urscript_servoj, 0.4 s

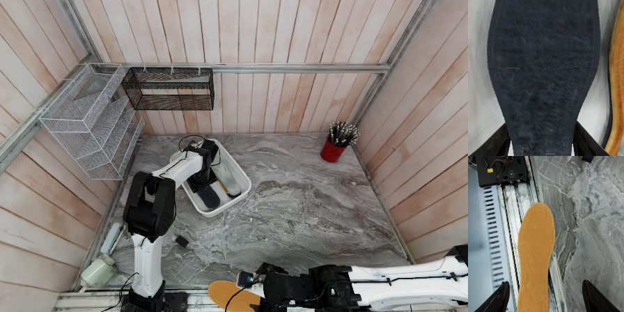R joints 88 68 41 -28 7 9, 26 -3 109, 13 57 -81, 97 -22 0, 76. L joints -20 121 93 -55 -9 -52, 412 187 41, 16 11 -98, 54 -84 -1, 62. Camera -51 61 801, 63 -1 -77, -2 -100 0
servoj([1.5443, 1.1839, 0.7125, -0.4905, 0.1248, 0.1630]) # right
rq_move(52) # right
servoj([-0.3468, 2.1163, 1.6267, -0.9614, -0.1598, -0.9018]) # left
rq_move(89) # left

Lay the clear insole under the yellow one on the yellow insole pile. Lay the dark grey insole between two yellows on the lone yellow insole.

servoj([1.6139, 1.2214, 0.6401, -0.3852, 0.1683, 0.2174]) # right
rq_move(50) # right
servoj([-0.3468, 2.1163, 1.6267, -0.9614, -0.1616, -0.9027]) # left
rq_move(197) # left
